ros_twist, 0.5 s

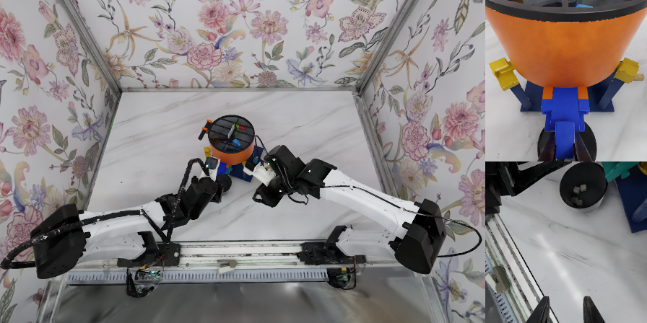R 153 -54 147, 9 53 -84, 78 -56 -28, 29. L 232 83 124, 81 -32 -48, -37 -93 -1, 14. Camera -159 4 903, 50 -1 -87, -1 -100 0

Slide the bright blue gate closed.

right_twist: {linear: {x: 0.000, y: 0.000, z: 0.000}, angular: {x: 0.00, y: 0.00, z: 0.00}}
right_gripper: {position: 0.030}
left_twist: {linear: {x: 0.004, y: -0.001, z: 0.000}, angular: {x: 0.00, y: 0.00, z: 0.00}}
left_gripper: {position: 0.011}
